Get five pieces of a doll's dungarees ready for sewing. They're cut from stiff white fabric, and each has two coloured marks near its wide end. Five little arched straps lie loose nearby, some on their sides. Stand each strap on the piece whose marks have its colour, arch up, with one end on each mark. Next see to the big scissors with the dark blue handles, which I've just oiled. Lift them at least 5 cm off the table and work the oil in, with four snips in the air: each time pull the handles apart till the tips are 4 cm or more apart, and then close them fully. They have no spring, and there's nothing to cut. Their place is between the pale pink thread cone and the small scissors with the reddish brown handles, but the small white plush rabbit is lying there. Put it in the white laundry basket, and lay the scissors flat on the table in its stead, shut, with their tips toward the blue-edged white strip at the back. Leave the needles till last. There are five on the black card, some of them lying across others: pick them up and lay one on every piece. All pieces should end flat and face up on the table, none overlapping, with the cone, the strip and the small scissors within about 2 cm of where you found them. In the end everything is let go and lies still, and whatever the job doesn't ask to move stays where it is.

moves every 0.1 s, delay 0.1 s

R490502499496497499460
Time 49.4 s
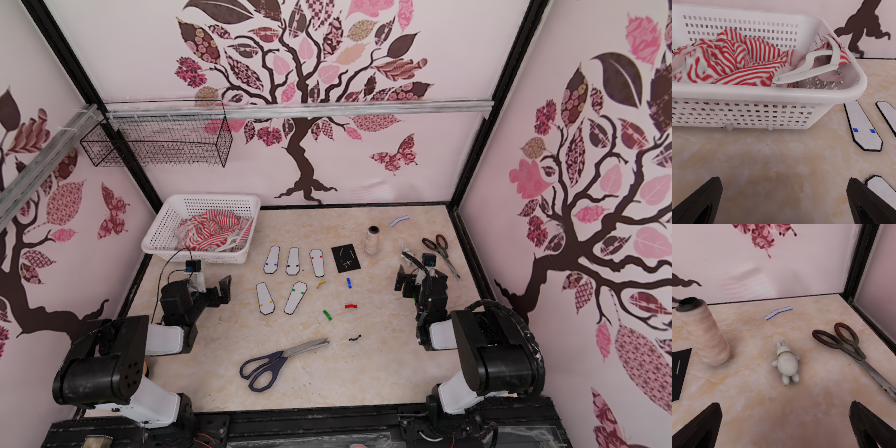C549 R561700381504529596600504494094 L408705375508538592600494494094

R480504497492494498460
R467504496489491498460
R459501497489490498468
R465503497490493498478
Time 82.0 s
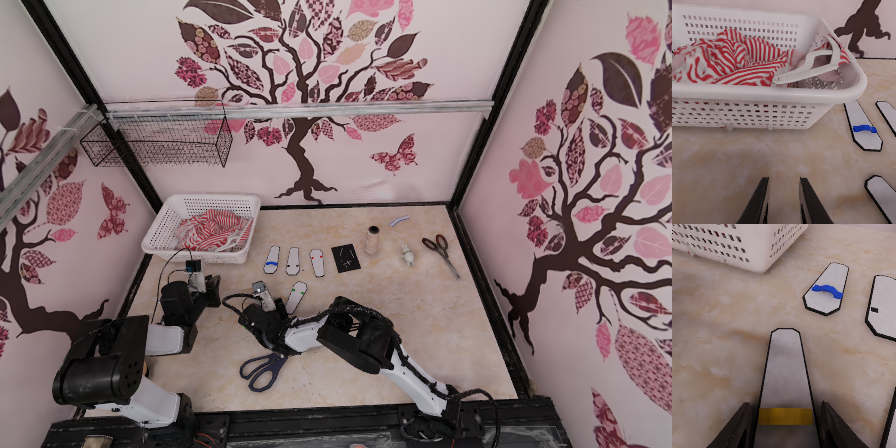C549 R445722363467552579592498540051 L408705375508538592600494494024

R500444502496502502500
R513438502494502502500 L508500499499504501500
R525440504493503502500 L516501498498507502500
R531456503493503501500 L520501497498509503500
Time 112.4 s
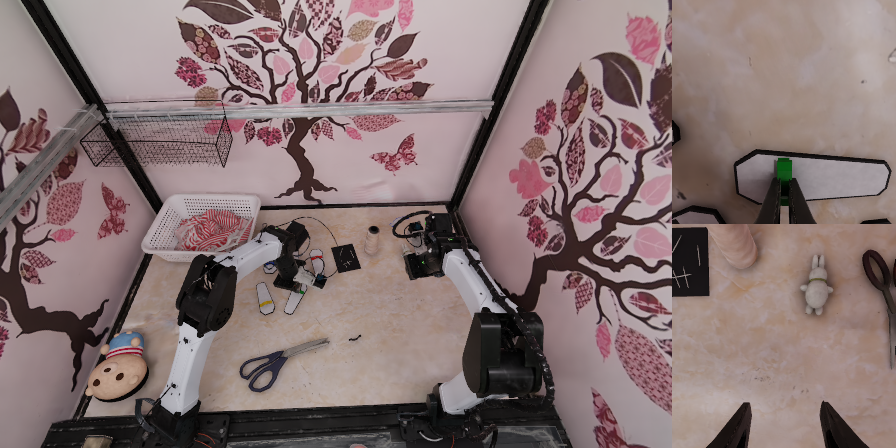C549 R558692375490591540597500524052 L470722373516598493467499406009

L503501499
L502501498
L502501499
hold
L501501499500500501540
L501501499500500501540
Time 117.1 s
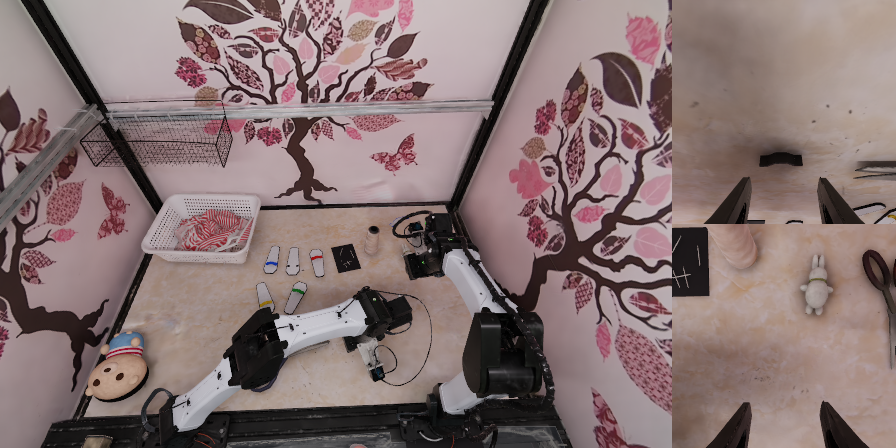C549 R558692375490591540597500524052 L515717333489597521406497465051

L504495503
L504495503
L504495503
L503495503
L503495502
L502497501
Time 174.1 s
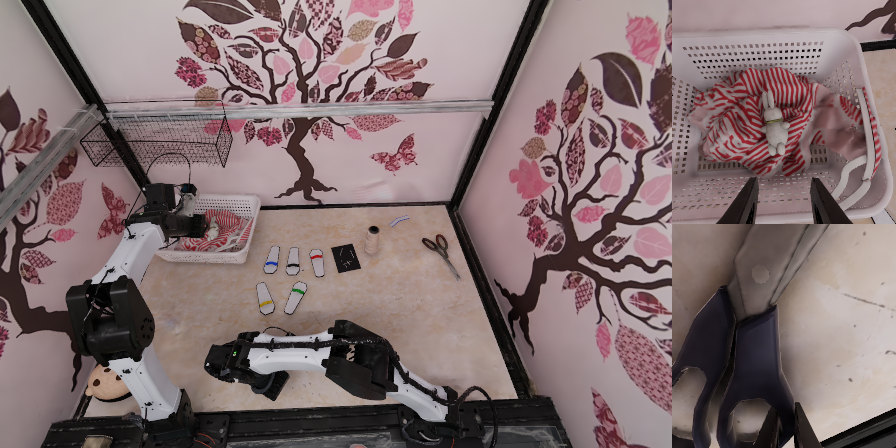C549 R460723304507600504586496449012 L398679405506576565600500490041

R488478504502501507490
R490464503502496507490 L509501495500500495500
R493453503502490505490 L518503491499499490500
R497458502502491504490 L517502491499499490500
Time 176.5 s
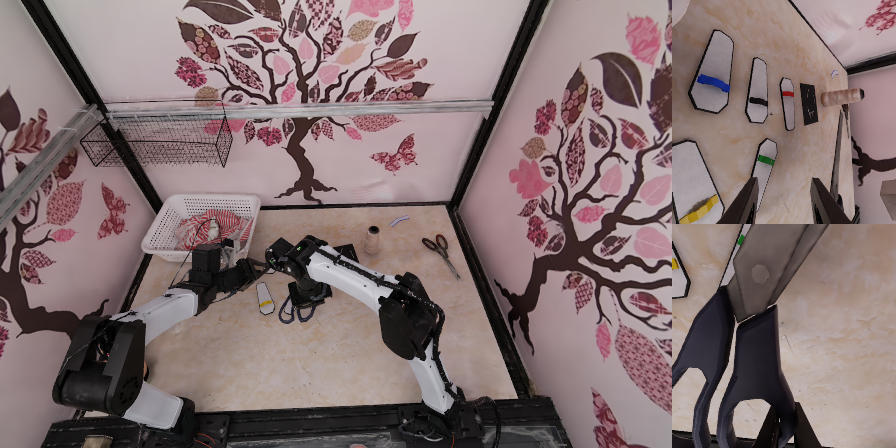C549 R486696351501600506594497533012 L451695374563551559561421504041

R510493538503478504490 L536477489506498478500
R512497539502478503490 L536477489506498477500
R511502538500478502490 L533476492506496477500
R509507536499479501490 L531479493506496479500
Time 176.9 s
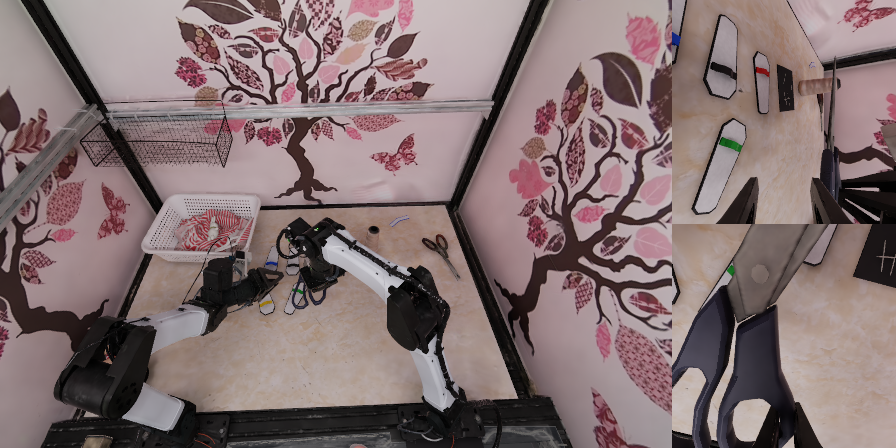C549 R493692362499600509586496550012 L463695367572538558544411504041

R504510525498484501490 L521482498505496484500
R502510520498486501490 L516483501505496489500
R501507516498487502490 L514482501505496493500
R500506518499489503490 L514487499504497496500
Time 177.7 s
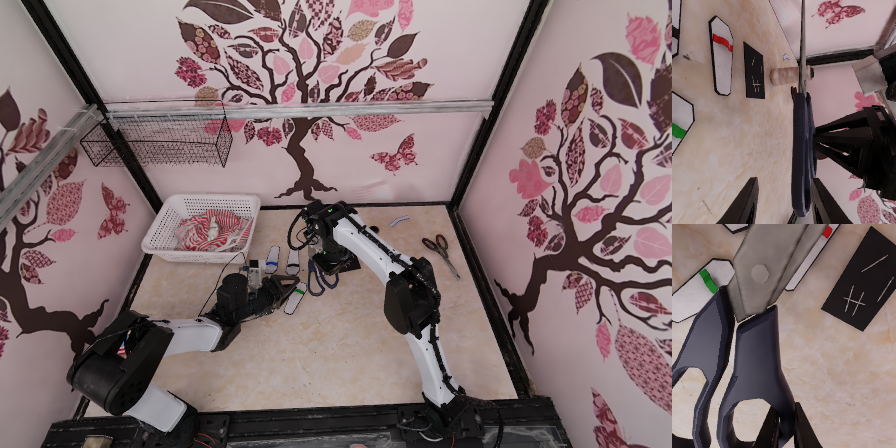C549 R499693373500600507573495568012 L473693363575528560533406503041

R497508512498494504490 L507496499502498499500
R497508513498495504490 L507496499502498499500
R496508512499496504490 L505496500502498499500
R494508509499498504490 L503495501502498499500
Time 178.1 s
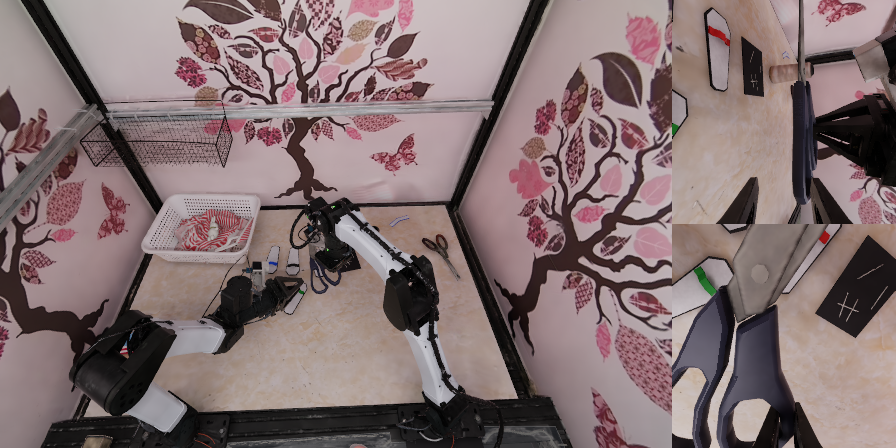C549 R500693376500600507570495571012 L476694362575528560533406503041

R493508506499499504490 L501495502502498499500
R492508505499499504490 L500495502
R492508506499500504490 L500495501
R492508506499500504490 L501495501
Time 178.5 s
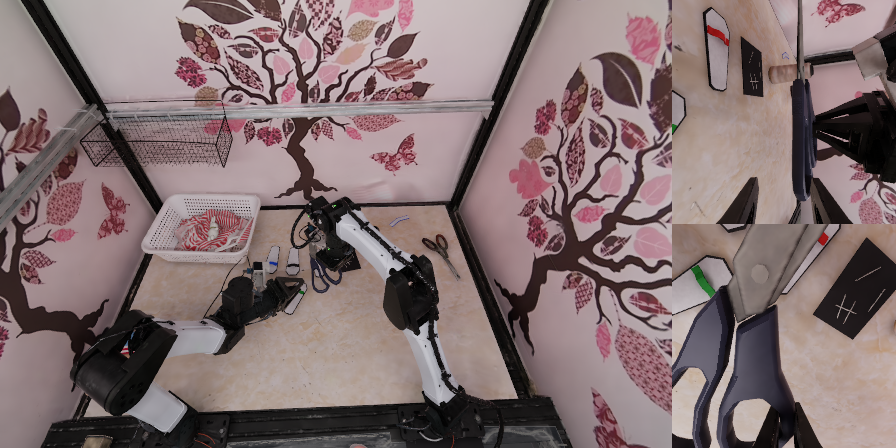C549 R500693376500600506569496572012 L476693362574528561533406503041

R493507506499500504490 L501496501
R495504505 L500496501
R497500504 L500497501
R498498502 L500498500
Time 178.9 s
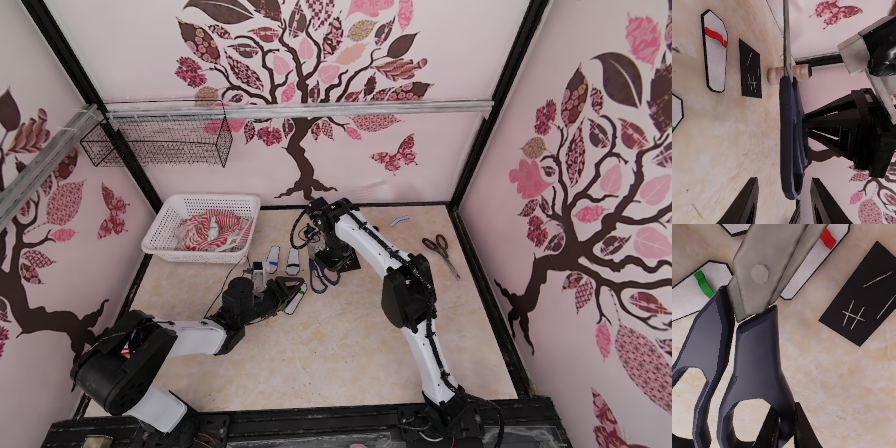C549 R499696377497600505569498572012 L476693362574527562532405502041

R498498501
hold
hold
hold
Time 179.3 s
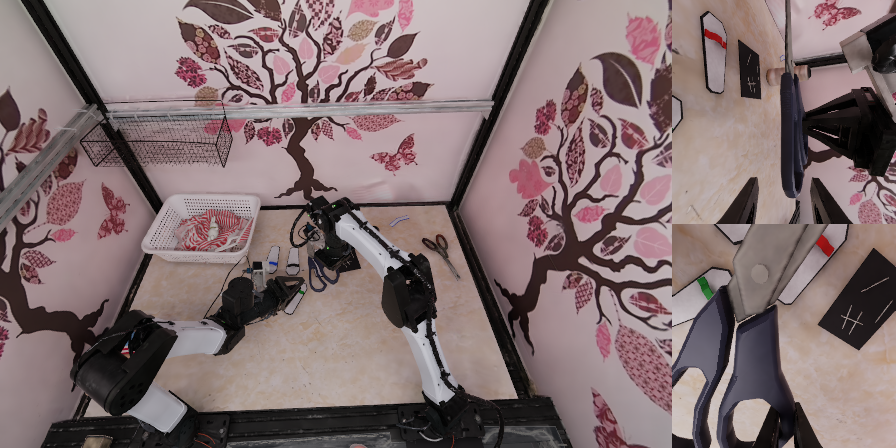C549 R498695377496600506569499572012 L476693362574526562532405502041

hold
hold
L504498510502496500514
L508498517504494500514
L510498523505492500509
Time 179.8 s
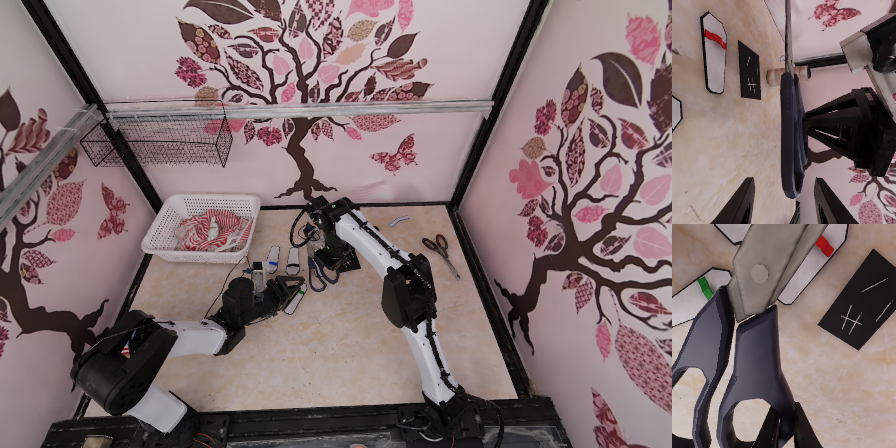C549 R498695377496600506569499572012 L477693363573526563533405502054

L507496521505493499500
L508495517504496499500
L509495513503498499500
L512498511
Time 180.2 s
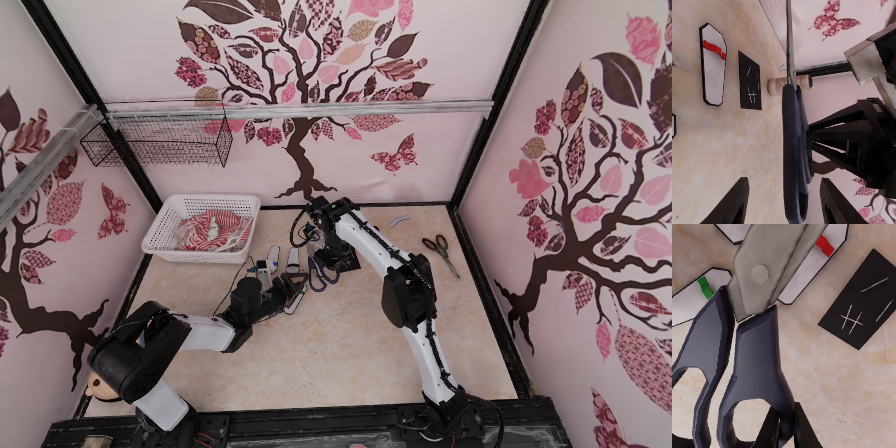C549 R499695377496600506569499572012 L479694367570525567533406501055

L512500509501501500500
L511501508
L510501508
L511501508500501500500
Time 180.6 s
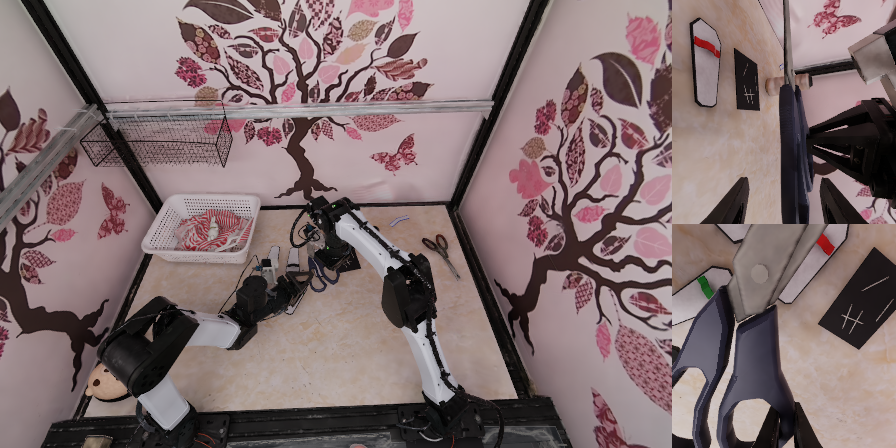C549 R499695377496600505569499572012 L482695368570525566533406501055

L510501507
L507499507
L504500506
L503500506
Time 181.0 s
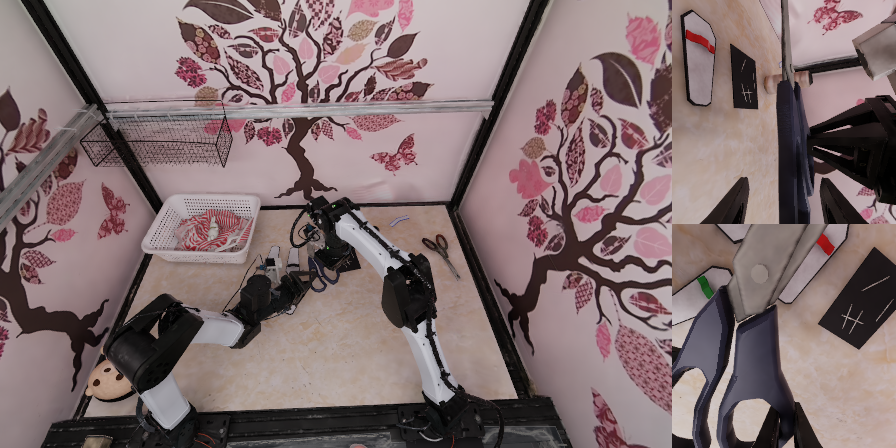C549 R499695377496600505569499572012 L484695368571525566533406500055

L503500506
L503500506
L502500505
L500500503
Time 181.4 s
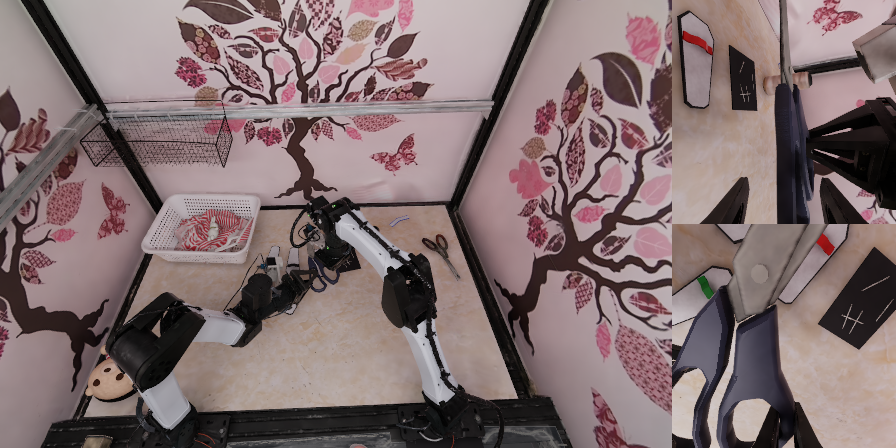C549 R499695377496600505569499572012 L485695369571525566533406500055

L500501501
hold
L499501500500500500460
L499501500500500500460
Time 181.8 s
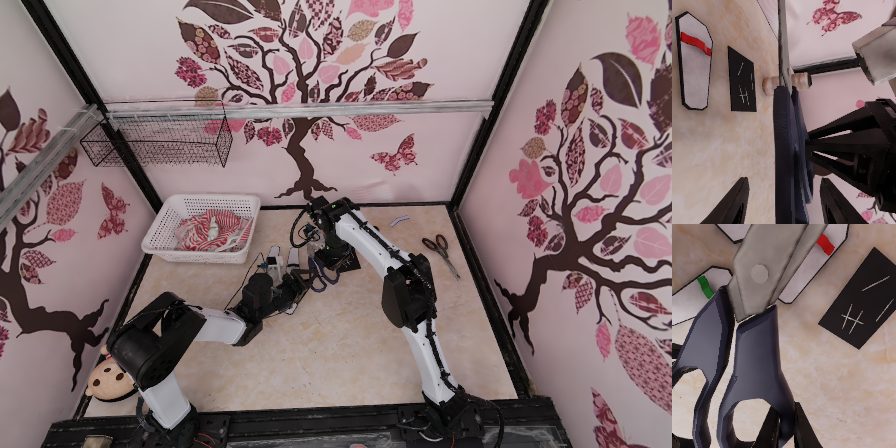C549 R499695377496600505569499572012 L485695370571525566533406500038

L500500500500500500463
L500500500500501500484
L500500499501501501488
L500500499501501501488
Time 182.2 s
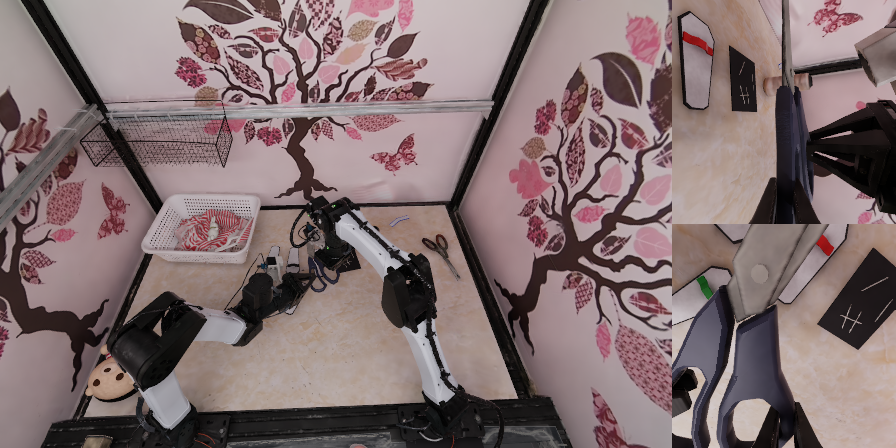C549 R499695377496600506569498572012 L485695370571525566532405501013

L501500499501501501488
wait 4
R502500502500496500490 L497500499500506501490
R504500505500492499490 L494500499500511501490
R503500504500492499490 L495500498500511501490
R504501504499491499490 L495501497500511501490
R505503504499490499490 L496503495498512501490
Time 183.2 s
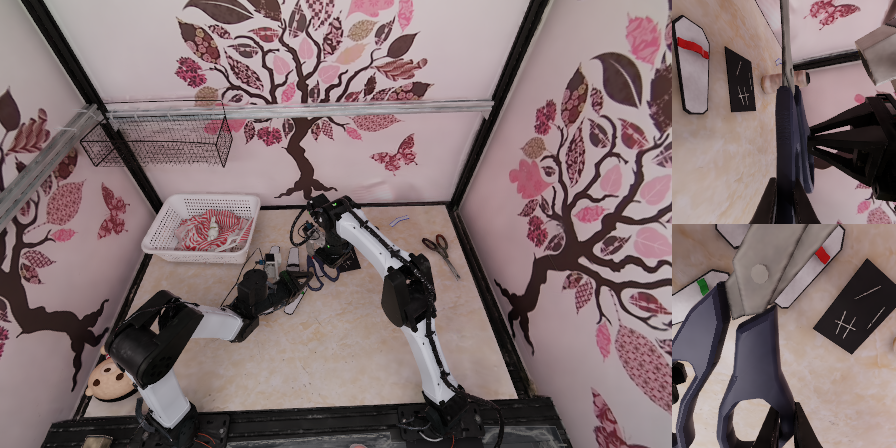C549 R499694379496600507565497576012 L482694370575524561533406497013

R505503504498490499490 L496503495498512501490
R505504504498489499490 L495503496498513501490
R505505504498489499490 L495504496497514501490
R506505503498489499490 L495504495497514501490
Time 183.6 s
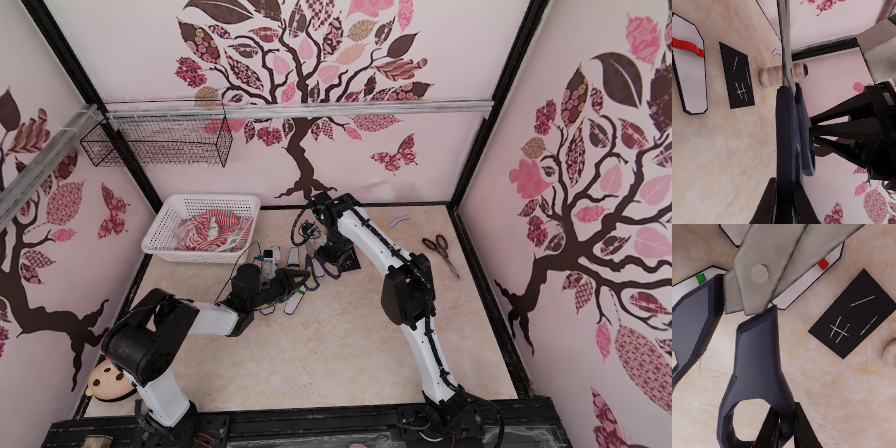C549 R500694381495600508558497581012 L480694371581524553533406493013

R505506501498492499490 L498504495497510500490
R503506499498494499490 L500504494497507500490
R502506498498497499490 L501504495497504499490
R502506498497498499490 L502504496497503500490
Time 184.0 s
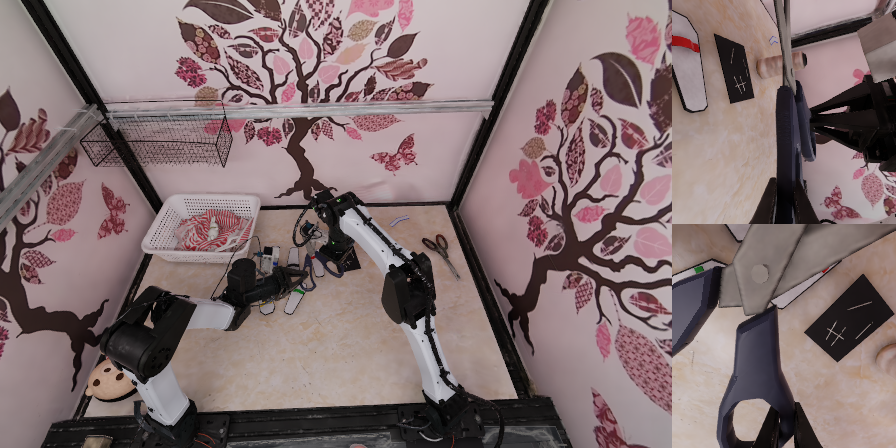C549 R501694381495600507554497584012 L479694370585525547533406491013

R501506498497498499490 L502504497497502500490
R501505498 L501503497497502500490
R500503499 L501502497
R500501499 L502500498
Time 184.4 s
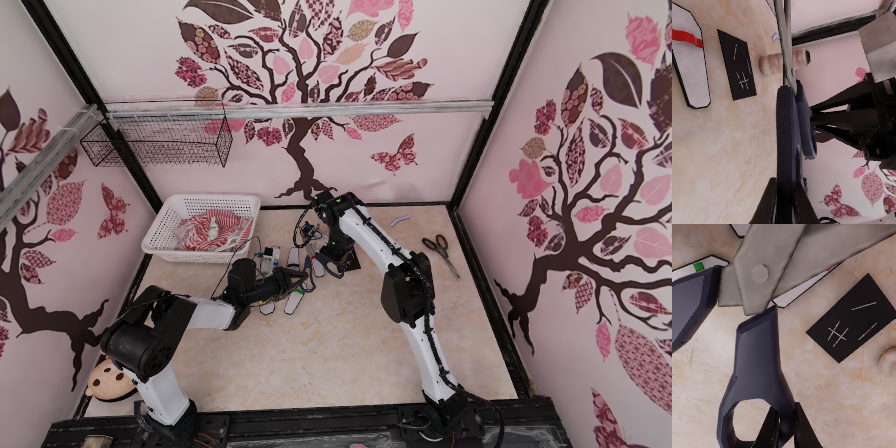C549 R501695381495600505553498585012 L479695370585526546533406492013

L502499498
hold
hold
hold
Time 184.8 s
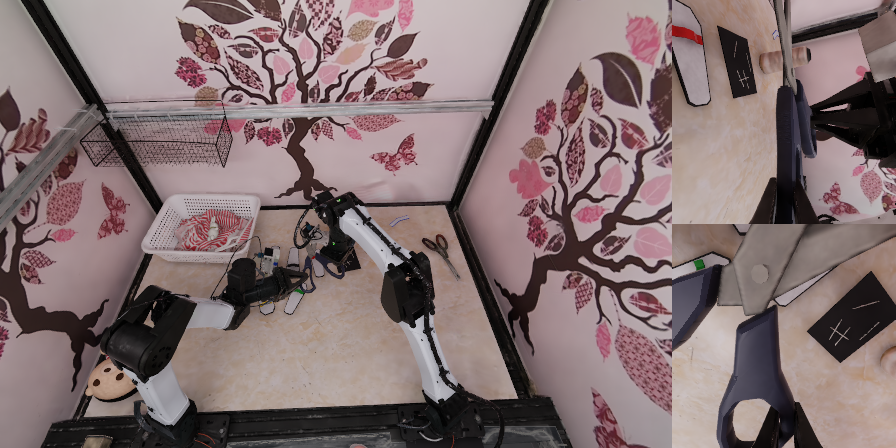C549 R501695381495600505553499585012 L479695370585526546533406493013

R498500498501505500490 L504499500500494499490
R496500494501510500490 L509499500500487499490
R496501492500514500490 L511499500500483499490
R496500490501515500490 L510499499501482499490
R494496492502514500490 L507495500503483498490
R494492493504514501490 L506492502505484498490
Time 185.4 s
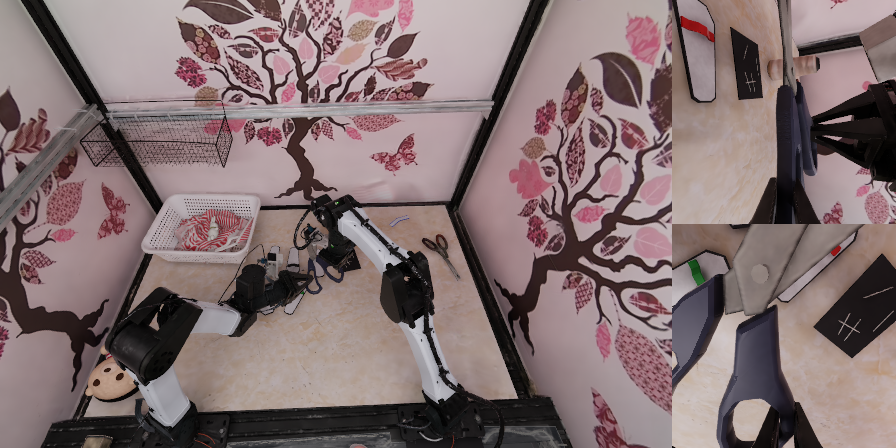C549 R500698379497600501562501578012 L483698369577530556535406502013

R494488494505513501490 L506488503506484498490
R495488494505513501490 L506488502506484498490
R496487495504511501490 L504487502507487498490
R498487497504508501490 L502487501507492498490
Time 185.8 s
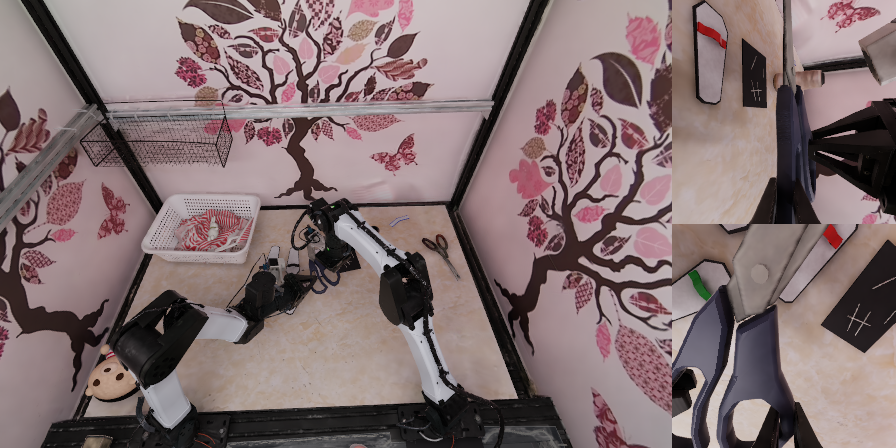C549 R499699377498600502570500572012 L485699370569530566535406507013

R500487498504506501490 L500487501507495498490
R501487499504504501490 L500487500507497498490
R501487499504504501490 L500487500507498498490
R501487499504504501490 L500487500507498498490
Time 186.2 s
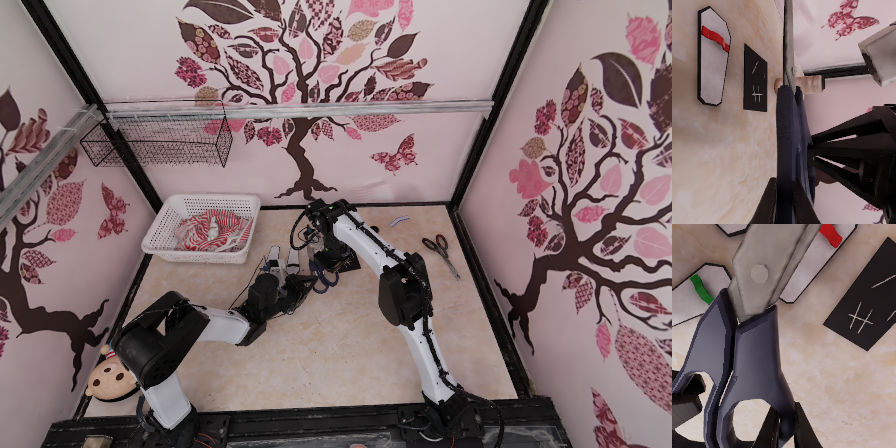C549 R498698377498600502570500571012 L486699370567530568535406507013

R501488499504504501490 L500488500506498498490
R500491500502504502490 L499490501505498499490
R498495500501504503490 L498493501503498499490
R497498501500503503490 L497496502
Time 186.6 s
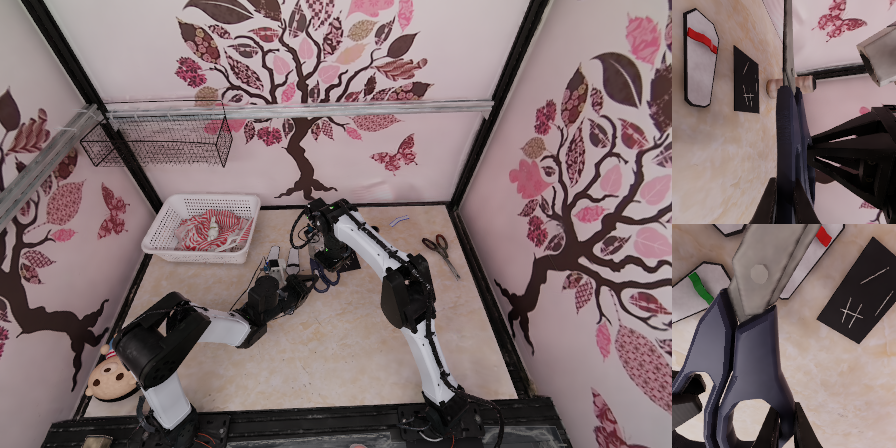C549 R499696376499600506572496570012 L486696370567526569533406503013

R496499500500502503490 L498497501
R496499500 L499498501
R497499500 L499498500
R497499500 L499498500
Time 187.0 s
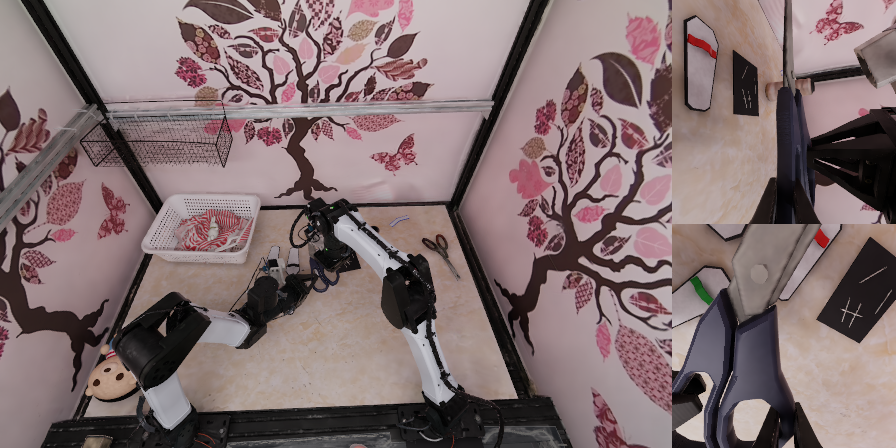C549 R499696376499600506573497568012 L486696370566525571533406502013

R497500500
R497500500
R498500500
R498500500
R498500500
R498500500
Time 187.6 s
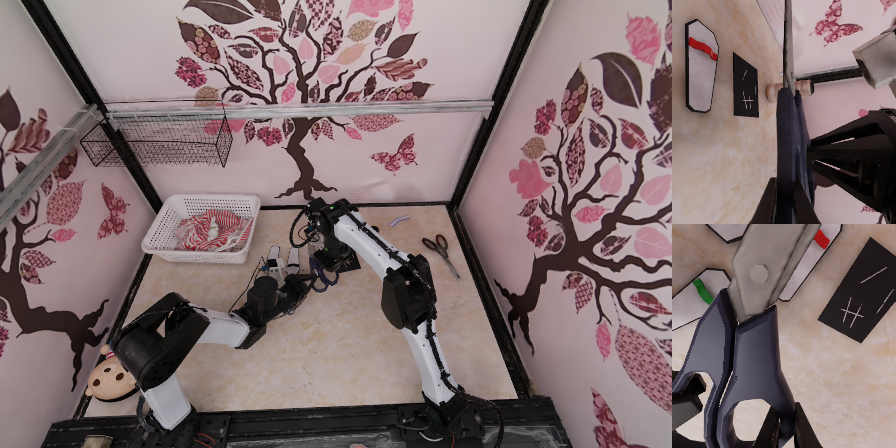C549 R499695376498600506573497568012 L485696370566525571534406502013

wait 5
R501500503500494500490 L496499500500507500490
R503500506500489500490 L492499499500513500490
R505499509500484500490 L491499497500519500490
R507499510500480498490 L490500496499522500490
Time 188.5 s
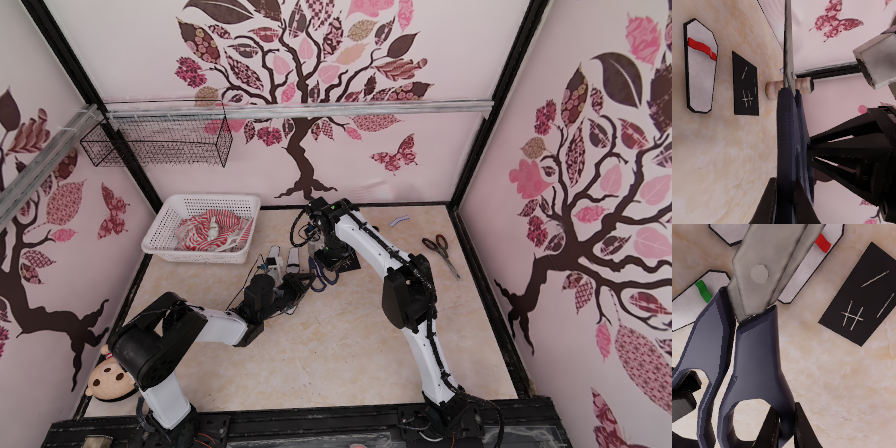C549 R498695377495600506571499571012 L483695370571525566533406500013

R509500510500479497490 L490502496499523501490
R510504510499479496490 L490505496498524502490
R509510505497483495490 L495510494496518503490
R507513501495488494490 L499514493495512503490
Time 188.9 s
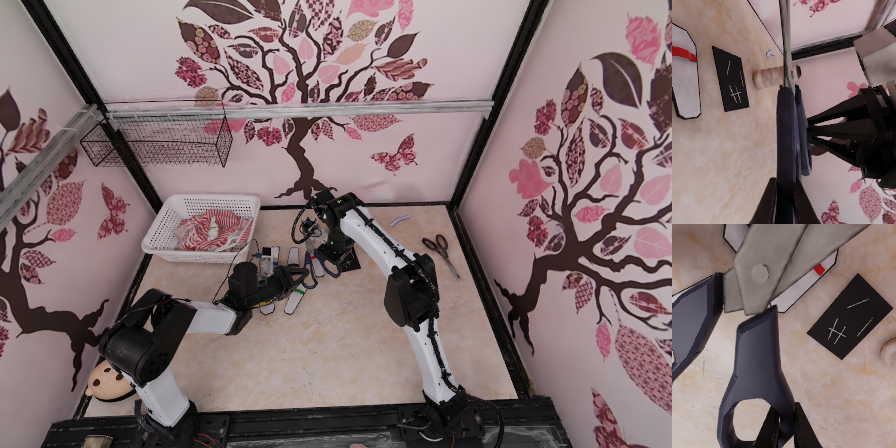C549 R499691382491599510559497581012 L479691372583521552531405490013

R506516498495492494490 L502517492494508503490
R505516498495494494490 L503517494495505503490
R504515494495501495490 L508516494495499503490
R502515491495506495490 L512516494496492502490
